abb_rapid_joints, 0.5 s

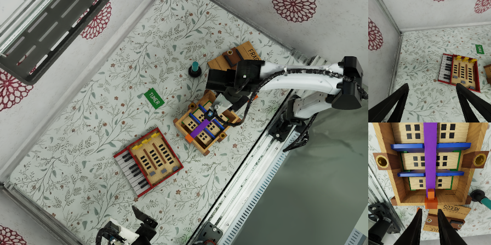R joints 26 88 70 -71 -4 -53, 237 -173 128, 2 7 -100, 98 -19 1, 27. L joints 14 50 49 -41 14 13, 270 330 227, 76 -7 -64, -10 -100 -1, 89. Camera 219 106 985, 11 -15 -98, -81 -59 0
T_ROB_R: MoveAbsJ [26.1,88.2,69.7,-70.7,-4.4,-52.6], vmax, fine, tool0;
T_ROB_R: g_MoveTo 27.4;
T_ROB_L: MoveAbsJ [14.3,49.8,48.6,-40.9,14.5,13.0], vmax, fine, tool0;
T_ROB_L: g_MoveTo 88.7;

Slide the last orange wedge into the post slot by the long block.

T_ROB_R: MoveAbsJ [14.8,74.0,57.6,-73.7,-4.4,-58.9], vmax, fine, tool0;
T_ROB_R: g_MoveTo 32.9;
T_ROB_L: g_MoveTo 89.4;
